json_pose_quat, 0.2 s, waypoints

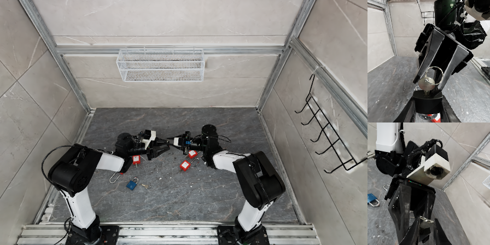R 331 -2 218, 15 99 -6, 85 -10 52, 16. L 332 15 184, 14 -99 0, -99 -14 1, 32. Camera -120 -65 880, 65 0 -76, 0 -100 0
{"right": {"position": [0.331, -0.002, 0.218], "rotation": [0.290, -0.405, -0.605, -0.622], "gripper": 0.016}, "left": {"position": [0.332, 0.015, 0.184], "rotation": [0.468, 0.536, -0.462, 0.530], "gripper": 0.032}}

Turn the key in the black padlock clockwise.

{"right": {"position": [0.331, -0.001, 0.218], "rotation": [0.289, -0.404, -0.605, -0.622], "gripper": 0.037}, "left": {"position": [0.333, 0.015, 0.185], "rotation": [0.466, 0.535, -0.461, 0.532], "gripper": 0.000}}
